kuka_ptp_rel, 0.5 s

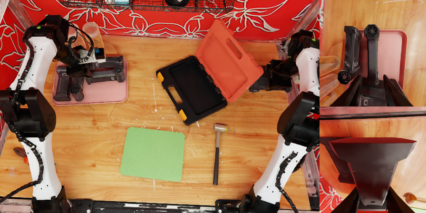R joints -18 134 123 -75 -8 74, 454 -433 77, 11 10 -99, -99 4 -11, 50. L joints 1 136 128 -75 21 84, 492 254 96, 13 -36 -92, -99 -12 -10, 49. Camera -2 -4 852, 41 -1 -91, 0 -100 2

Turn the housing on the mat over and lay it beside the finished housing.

R: PTP_REL {A1 1.27, A2 11.34, A3 11.39, A4 -4.93, A5 0.42, A6 1.63}
R: GRIP(7.6)
L: PTP_REL {A1 -1.47, A2 1.69, A3 -5.84, A4 8.15, A5 -0.34, A6 -1.58}
L: GRIP(49.0)
